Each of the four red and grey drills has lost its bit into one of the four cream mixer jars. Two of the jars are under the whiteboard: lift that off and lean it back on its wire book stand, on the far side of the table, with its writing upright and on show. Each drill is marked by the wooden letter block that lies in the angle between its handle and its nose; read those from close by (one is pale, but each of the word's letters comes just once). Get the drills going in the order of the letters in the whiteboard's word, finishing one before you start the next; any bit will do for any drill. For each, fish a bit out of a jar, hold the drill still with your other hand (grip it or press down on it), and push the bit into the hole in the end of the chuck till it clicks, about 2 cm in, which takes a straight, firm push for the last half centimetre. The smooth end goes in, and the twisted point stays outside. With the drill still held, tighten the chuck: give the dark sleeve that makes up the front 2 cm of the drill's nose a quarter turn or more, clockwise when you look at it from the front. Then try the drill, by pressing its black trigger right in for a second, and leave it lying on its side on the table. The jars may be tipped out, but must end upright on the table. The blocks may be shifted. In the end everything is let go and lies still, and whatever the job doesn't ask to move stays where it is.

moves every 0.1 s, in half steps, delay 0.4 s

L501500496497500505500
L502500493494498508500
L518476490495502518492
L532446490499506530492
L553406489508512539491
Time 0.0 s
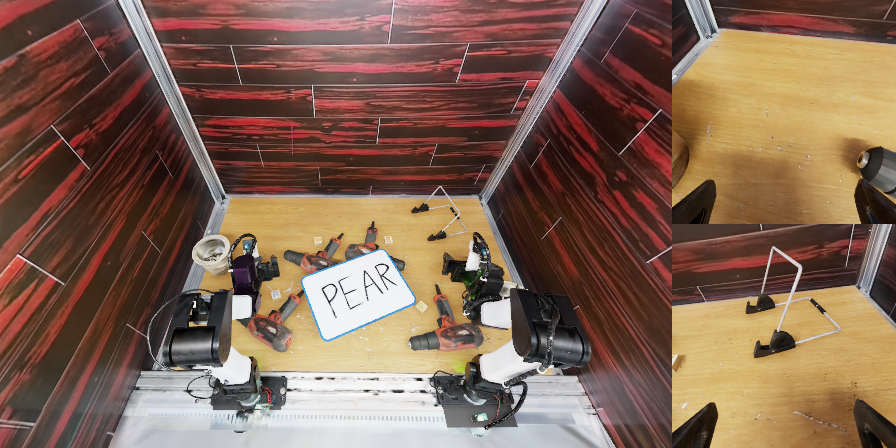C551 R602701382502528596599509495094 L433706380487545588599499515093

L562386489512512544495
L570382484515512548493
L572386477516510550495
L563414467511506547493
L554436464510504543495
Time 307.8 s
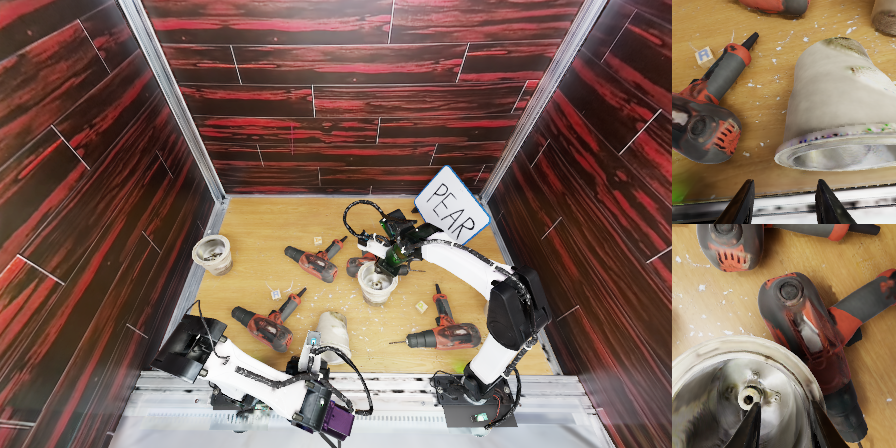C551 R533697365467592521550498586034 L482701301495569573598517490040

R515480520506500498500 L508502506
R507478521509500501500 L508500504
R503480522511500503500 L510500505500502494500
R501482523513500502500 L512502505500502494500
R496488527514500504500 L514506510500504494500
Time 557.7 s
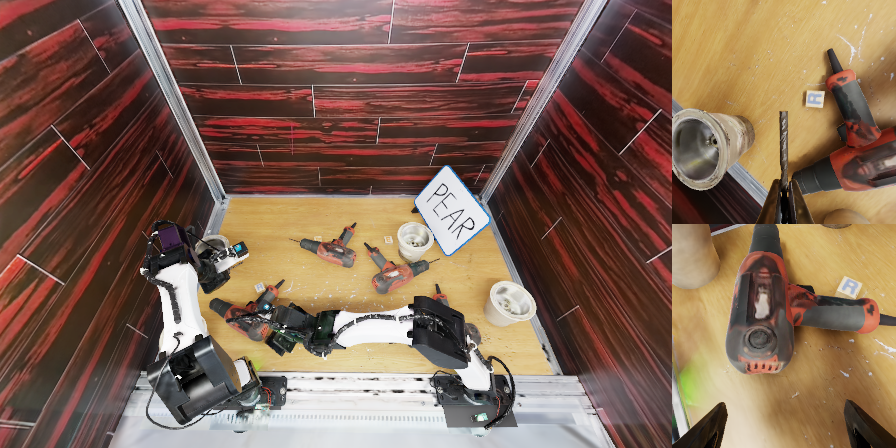C551 R455707322437569536548498588081 L420679351513587548556533424004

R469506483497498505500 L500502475493500498497
R472504486497498505500 L505502477492500496497
R475500489495498506500 L508502479494500495497
R482500491495500506500 L508504479494500495497
R482502491495500506500 L510504478494500494497
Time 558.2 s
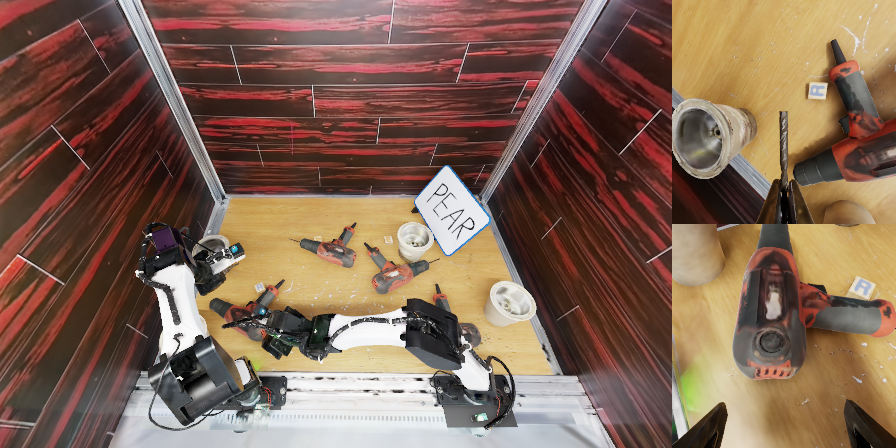C551 R452709320437569536547497588081 L418678349511587548556534425004

R482502491495500506500 L510506480494500494497
R482502491495500506500 L512506484494502494497
R484500490495498506500 L509504489494502495497
R487498492495500506500 L508504493
R492496494 L505502496
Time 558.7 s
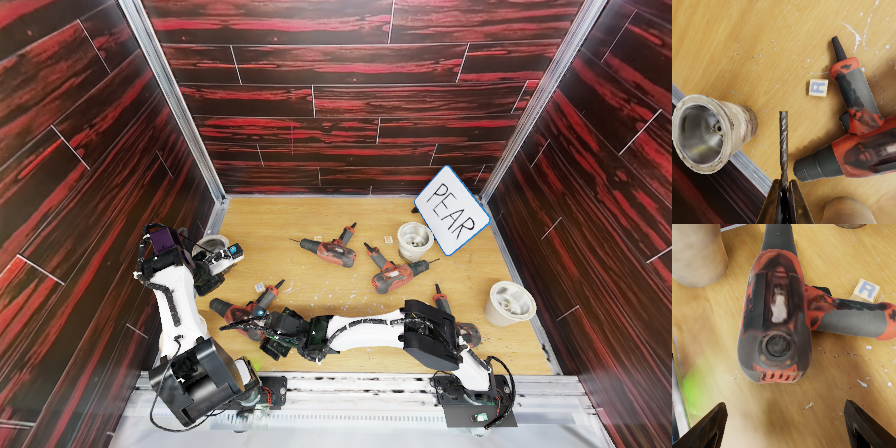C551 R451709320436568536546497589081 L417678348510587548556534425004

R494498495 L503500501
R497500497
hold
hold
hold
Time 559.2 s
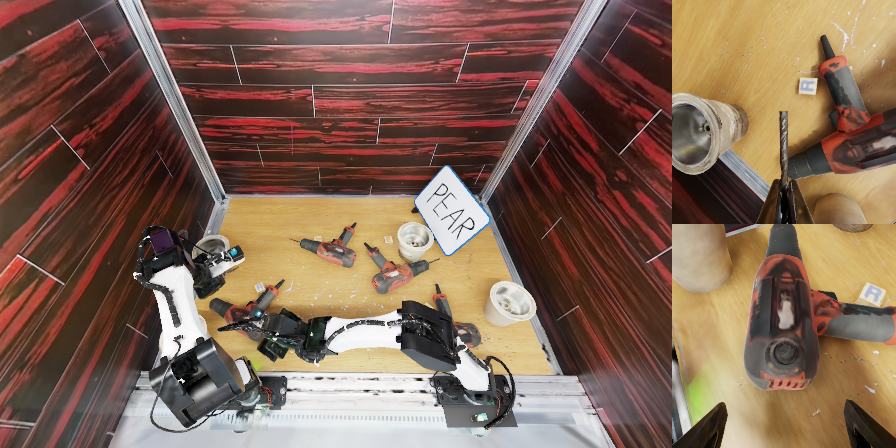C551 R449709319435567535547499588081 L418679346512589545557531424004

hold
hold
R499502503
R495504504
R485514511
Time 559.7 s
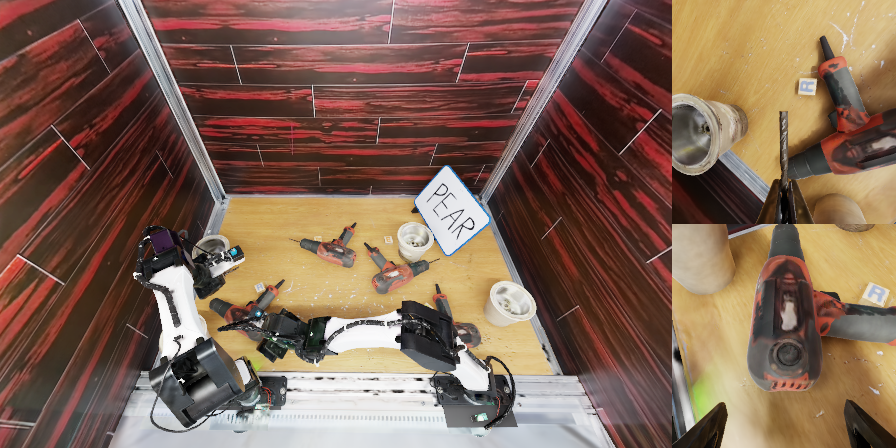C551 R449709319434567534546500589081 L419678346513588545557531424004

R476522518
R473532521
R476534524
R479530521
R488516521
R490510520
R490506520
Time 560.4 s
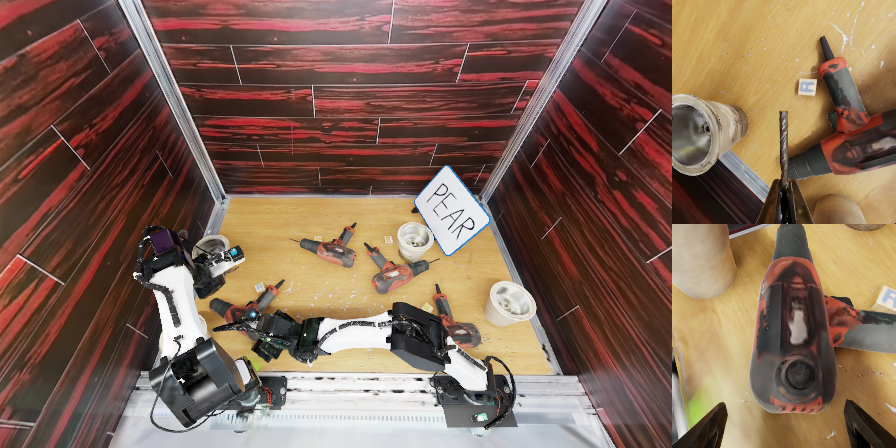C551 R444713319434567534546501589081 L419678346513588545557531424004

R487508519
R490512520
R493514517
R495512518
R495510516
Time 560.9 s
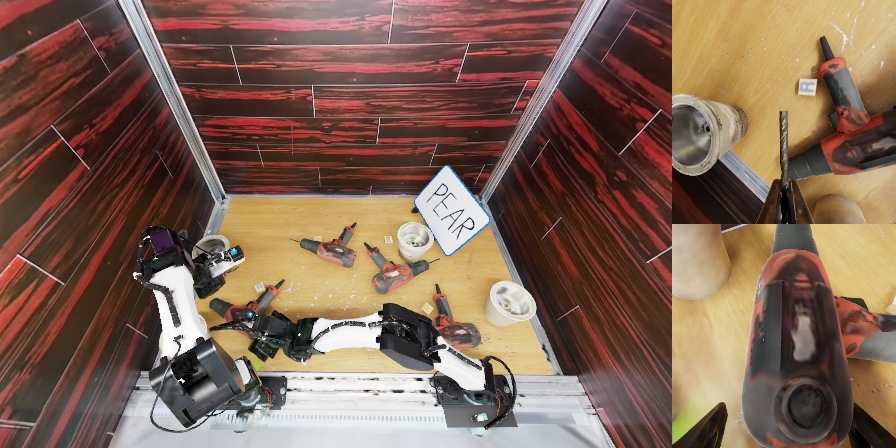C551 R441717320434567533546501589081 L419678346513588545557531424004

R497506516
R500504515
R504502513
R504502513
R504502513504500499460
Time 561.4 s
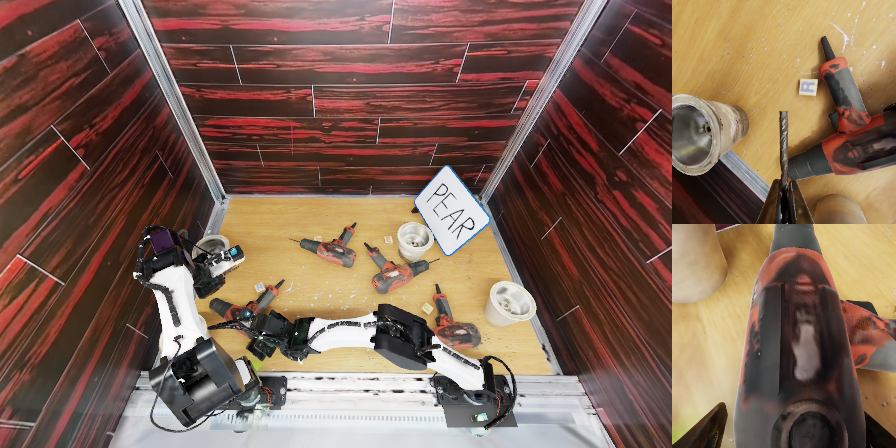C551 R438719322434567533546502589081 L419678347513588545557531424004

R504502513504500499460
R502502506502498499460
R501502504504498499460
R501502504502498499460
R501502504
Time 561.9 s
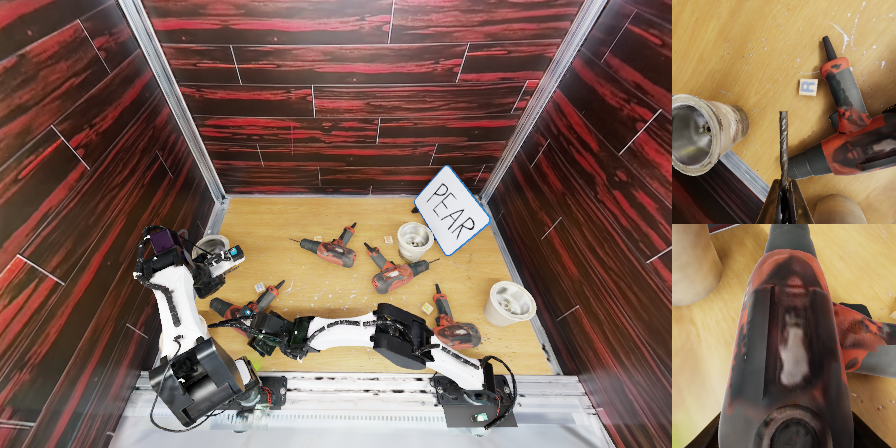C551 R438719323434567534547501588068 L419678347513588545557531424004

R501502504
R503502503
R503502503
hold
hold
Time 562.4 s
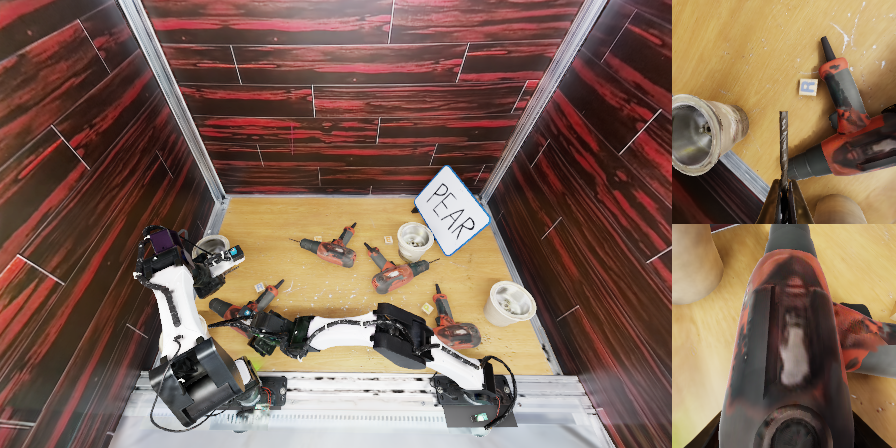C551 R438719323434567534546500589068 L419678347513588545557531424004

hold
hold
hold
R503502501
R504502501
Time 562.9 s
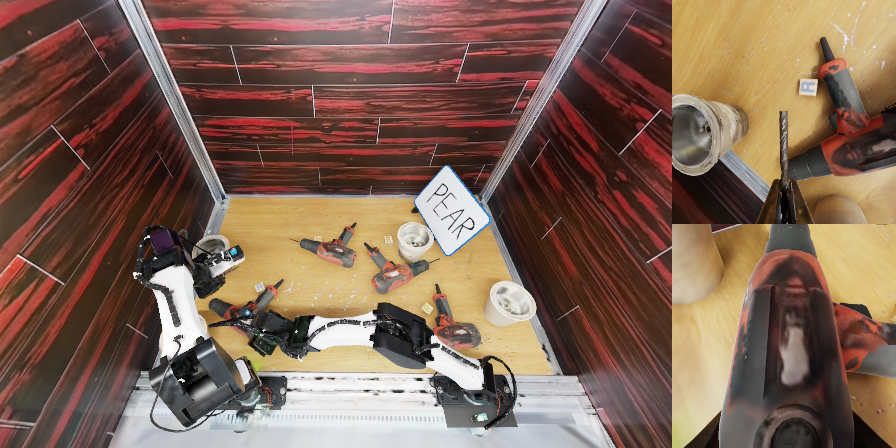C551 R438719323433567533545500589068 L419678347513588545557531424004

R503502501
R504502501
R503498501 L502502499
R503496503501500502490
R511488507503498503490 L506508500497504499497
R518482511504498505490 L510512499497508499497
R532476515505498503490 L516518497495510497497
R542470520506500500490 L522522495493512498497
R549474522508502498490 L523526495492512496497
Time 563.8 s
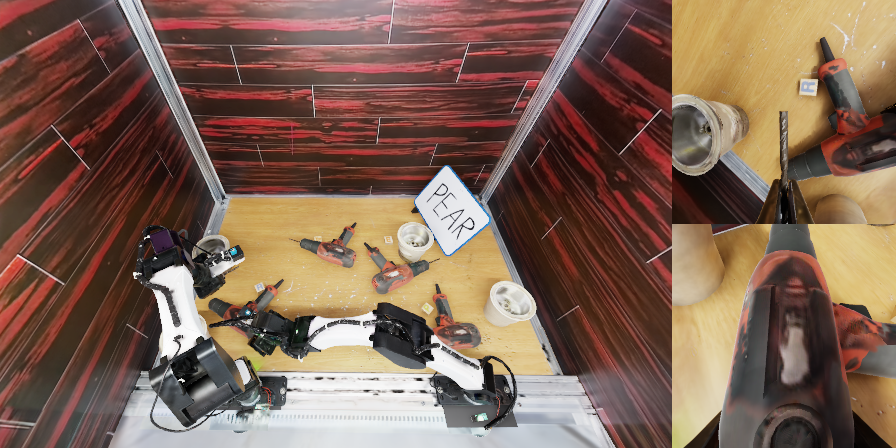C551 R438719323432566533545501589068 L418678347513588545557531424004

R549476522507502496490 L523530493490512495497
R548480520505502496490 L522532489490512495497
R545484517505502494490 L524532488490512495497
R547486515503500495490 L525532486490512495497
R548488512503498495490 L527532487490514495497
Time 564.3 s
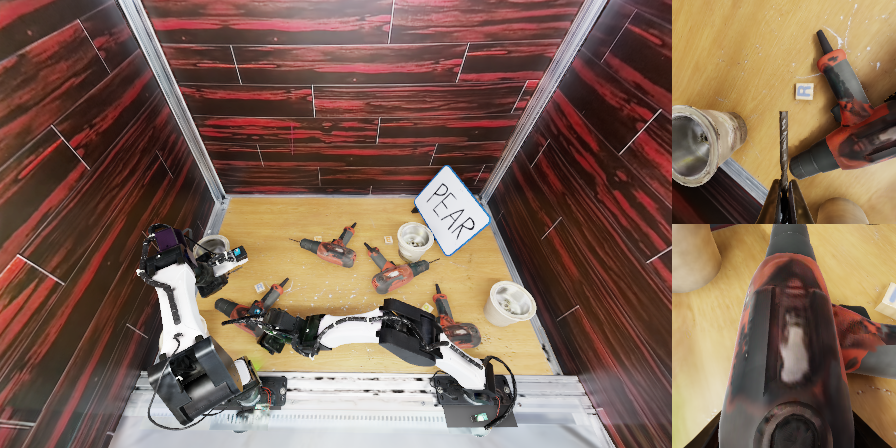C551 R444719324431564532543500590068 L421679347515589544552530420004

R553488508503496495490 L529534486487514494497
R555488508503494495490 L531536486487516494497
R554488506503494495490 L532538483487516494497
R554490504501492497490 L531538480487516494497
R553490502501492497490 L531536480487516494497
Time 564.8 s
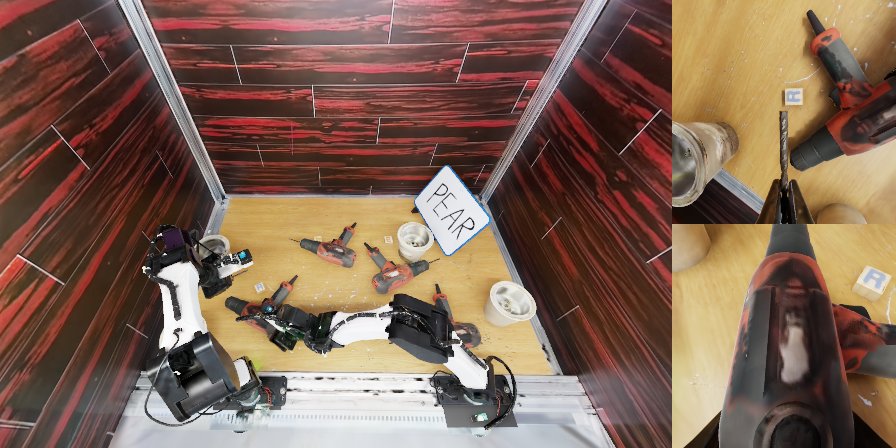C551 R453719326431565532541499591068 L424683347519590539547527416004

R552490500501492497490 L531534480487516494497
R551490501501492496490 L531534480486516494497
R550492499501490496490 L533536477486516494497
R552492498501490496490 L532536475486516494497
R552494498499490496490 L531536473486514494497
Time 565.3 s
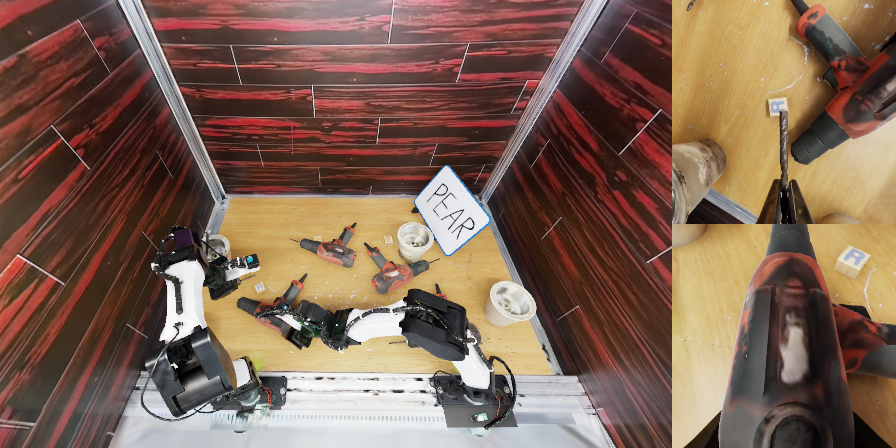C551 R463719327430565529537499593068 L428687346524591533540522411004

R552494498499490496490 L529534474486514494497
R551494496499490496490 L529534474486516494497
R553494496501490496490 L529534472486516494497
R553494496501490496490 L531532471486516494497
R551494496499490496490 L531532471486516494497
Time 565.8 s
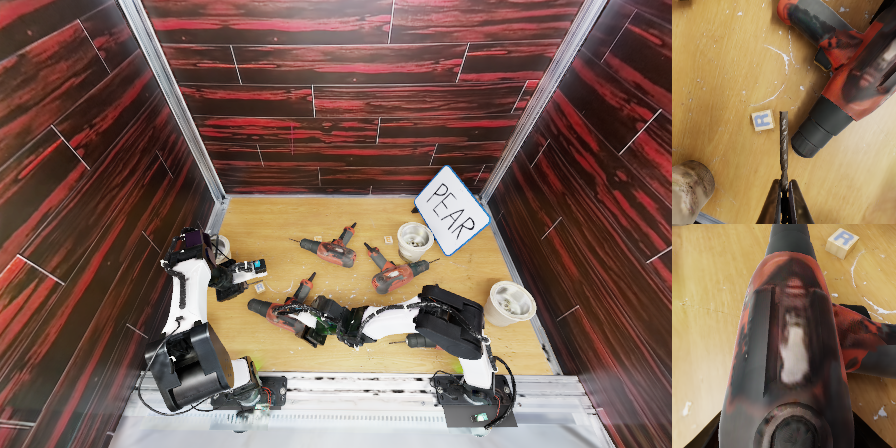C551 R473719328429565526532498595068 L433691345528592527532518407004

R551496496499490496490 L530532469486516494497
R551496494499490498490 L530532467485516492497
R551496494499488498490 L530530467485516492497
R551496494499488496490 L530530467485516492497
R551496494499488496490 L531530465483516493497
